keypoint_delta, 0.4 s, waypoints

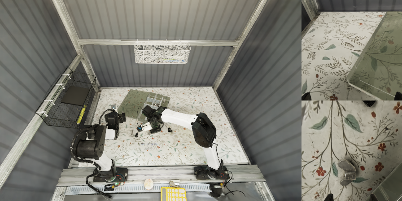R 12 817 400, -17 98 8, -31 -13 94, 40. L -265 797 523, -20 42 89, 98 9 18, 94. Camera 877, 0 77 64, 100 0 0

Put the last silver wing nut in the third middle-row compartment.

R495531501503500486493502493 L500500500499500500500500500
